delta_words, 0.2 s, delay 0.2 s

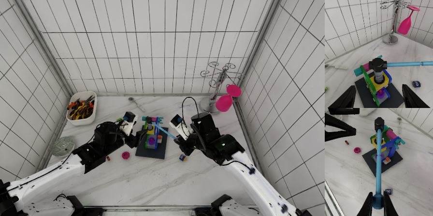R 60 636 369, -54 69 48, 66 0 75, 16. L -106 636 430, 61 33 72, 76 2 -65, 67. Camera 893, -1 76 65, 100 1 0

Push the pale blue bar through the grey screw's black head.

R left 11 up 1 away 8 tipright 1 close 16 L right 0 open 1
